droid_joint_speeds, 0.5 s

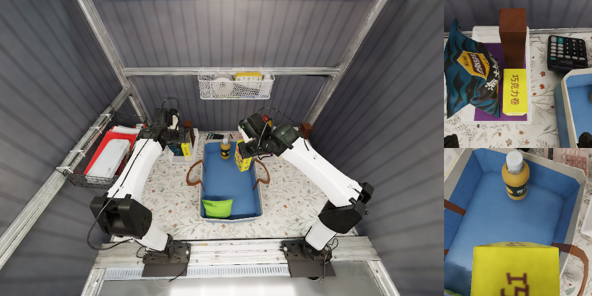R joints 41 102 115 -70 11 19, 345 -43 295, 52 21 -83, 34 -94 -3, 35. L joints -6 95 96 -46 -4 -2, 459 269 281, 71 -2 -71, -3 -100 0, 88. Camera -50 61 797, 63 -1 -77, -2 -100 -1

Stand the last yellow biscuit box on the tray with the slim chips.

[-0.36, -0.02, 0.26, -0.27, -0.09, -0.22, 0.68, 0.00, 0.00, 0.00, 0.00, 0.00, 0.00, 0.00]
